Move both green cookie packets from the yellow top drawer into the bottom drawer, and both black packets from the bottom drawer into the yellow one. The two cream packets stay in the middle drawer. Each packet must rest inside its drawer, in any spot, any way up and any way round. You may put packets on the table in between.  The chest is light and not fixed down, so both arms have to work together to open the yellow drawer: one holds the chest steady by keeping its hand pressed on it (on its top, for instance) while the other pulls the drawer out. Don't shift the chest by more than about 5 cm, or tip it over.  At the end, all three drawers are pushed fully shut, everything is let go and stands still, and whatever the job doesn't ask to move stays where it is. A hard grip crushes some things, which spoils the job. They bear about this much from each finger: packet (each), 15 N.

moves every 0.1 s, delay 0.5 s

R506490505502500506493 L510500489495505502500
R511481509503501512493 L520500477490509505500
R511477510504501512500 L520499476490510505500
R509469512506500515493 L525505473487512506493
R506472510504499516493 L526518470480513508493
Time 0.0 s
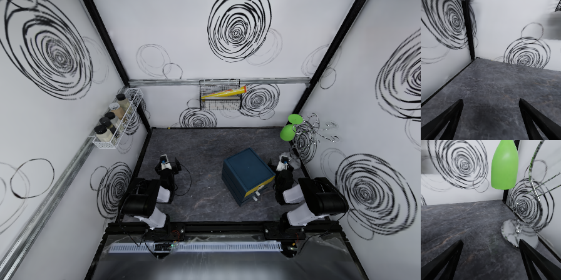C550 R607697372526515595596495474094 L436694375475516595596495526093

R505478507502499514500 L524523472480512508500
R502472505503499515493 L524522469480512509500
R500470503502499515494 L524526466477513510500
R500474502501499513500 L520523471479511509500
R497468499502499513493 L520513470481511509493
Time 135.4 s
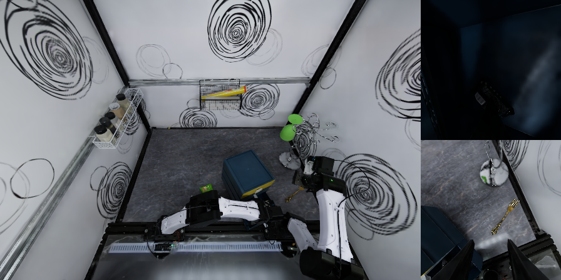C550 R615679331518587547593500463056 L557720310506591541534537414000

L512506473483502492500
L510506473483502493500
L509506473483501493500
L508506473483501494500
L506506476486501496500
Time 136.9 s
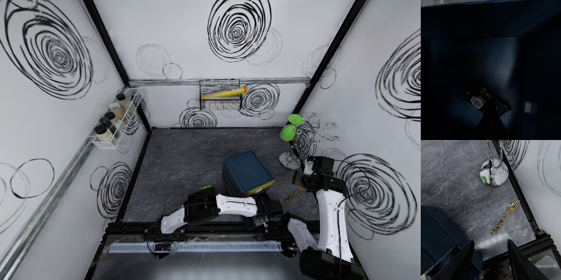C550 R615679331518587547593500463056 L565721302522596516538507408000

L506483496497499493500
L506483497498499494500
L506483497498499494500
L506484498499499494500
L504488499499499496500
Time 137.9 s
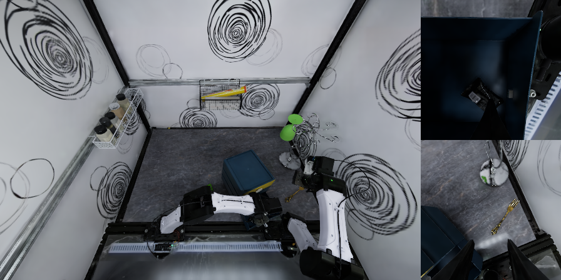C550 R615679331518587547593500463056 L566715299529595507537495407000

L499504500
L499504500
L499504500
L499504500
L499503500
L499503500
L504508494495501500500
L510512488490501498500
L511517488489501498500
L511520490491500497500
L509517494494500497500
L507515496496500497500
L504515497497500499500
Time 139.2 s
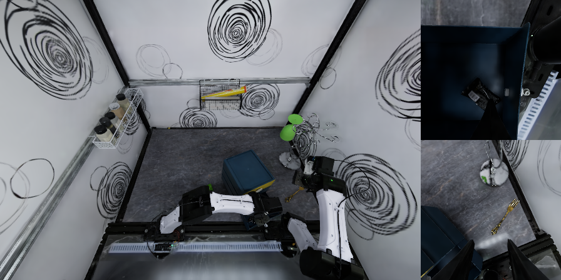C550 R615679331518587547593500463056 L567714298531595505537493407000

L502515499
L501514499
L500513500
L496511499499500503500
L492510497498501507500
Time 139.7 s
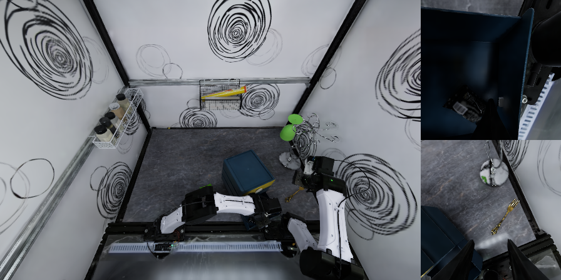C550 R615679331518587547593500463056 L569720295533594497536484408000

L487508496498501510500
L485506495497502512500
L485502496498502512500
L485501497499502513500
L487502498500502510500
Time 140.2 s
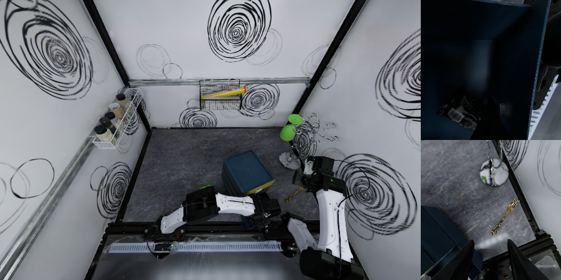C550 R615679331518587547593500463056 L569722295532595496536484408000

L486503499500502510500
L485504500501502510500
L488503500502502509500
L489502501502503509500
L488502502503503510500
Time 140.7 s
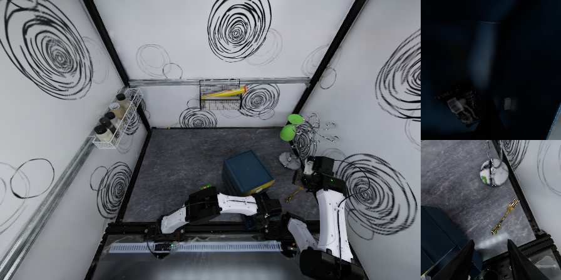C550 R615679331518587547593500463056 L565723294521598494538486409000

L488502502503503510500
L490503501502502508500
L492503500502502506500
L494502500501502504500
L496502500502502503500
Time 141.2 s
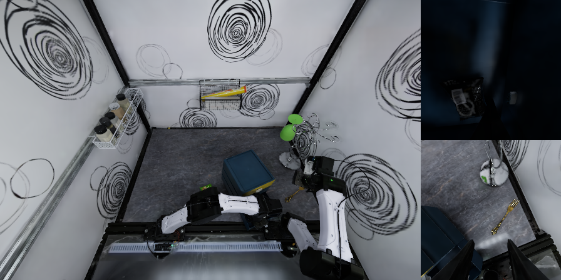C550 R615679331518587547593500463056 L562724294513599494539489408000

L498502500502502503500
L498502500501502502500
hold
hold
hold
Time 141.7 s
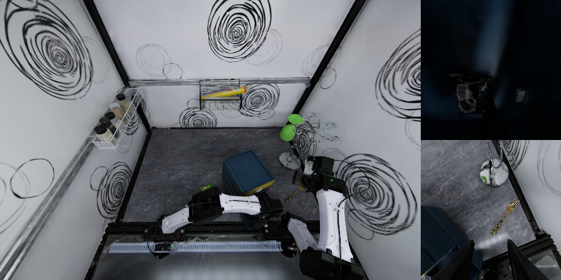C550 R615679331518587547593500463056 L560724294508600495539492408000

hold
hold
hold
L502495500501500498514
L504490500502500496505
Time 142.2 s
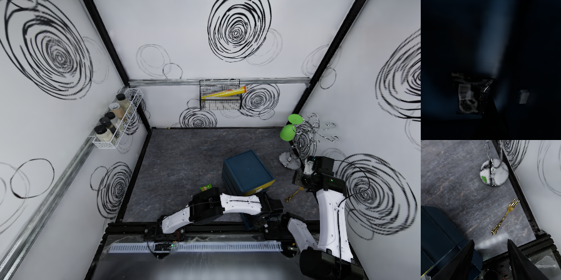C550 R615679331518587547593500463056 L559724295506600496538494408000

L505484503504499494505
L506478506506499492500
L505477510507500490528
L506477512507501489524
L508479512506501489514
L509481510504501491500
L509483509504501491525
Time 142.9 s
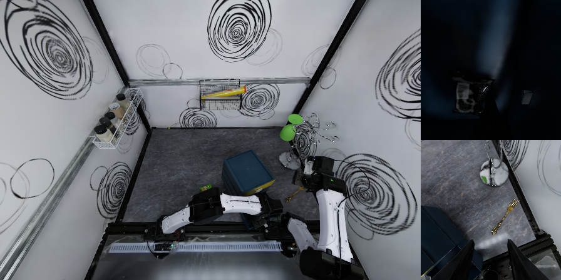C550 R615679331518587547593500463056 L559724296505600497537495407005

L507484511504501492524
L506484513505501491513
L507483513504501491500
L507483510504501492500
L508482509503500492500
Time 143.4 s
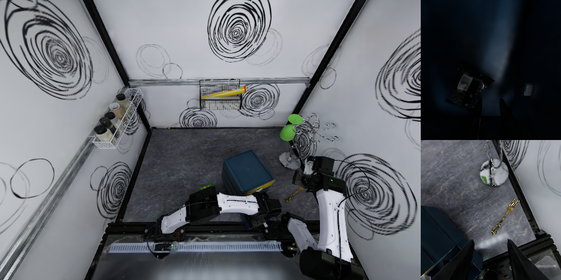C550 R615679331518587547593500463056 L559722298510599503536499407036

L507482507502500493500
L506483506502499493500
L506483506501499493500
L506482506501499493500
L506484505501499494500
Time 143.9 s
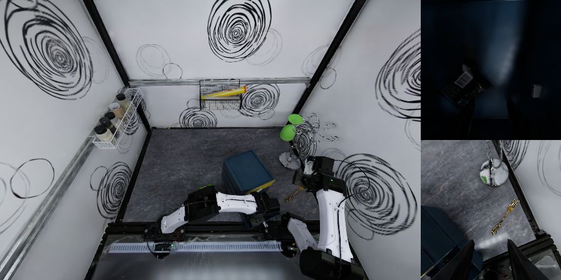C550 R615679331518587547593500463056 L559723300512599506534502406054

L505489503501499496500
L502498500
L499503499
L499504499
L498504498
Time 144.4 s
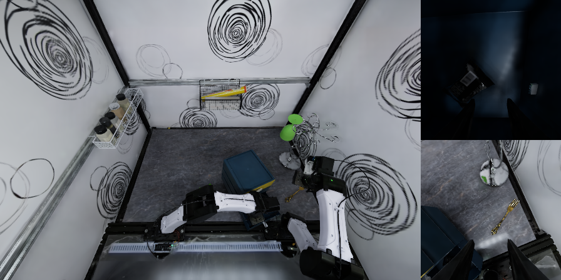C550 R615679331518587547593500463056 L560720302516598507534501406054

L499503498
L499503499
L499503499
L499503499
L499502499
L499502499
L501499503505497497495
L504495506511493493495
L506493511517491491492
L512485513521491487492
L516480517524492485492
L516481522525493485492
L514484525526493487492
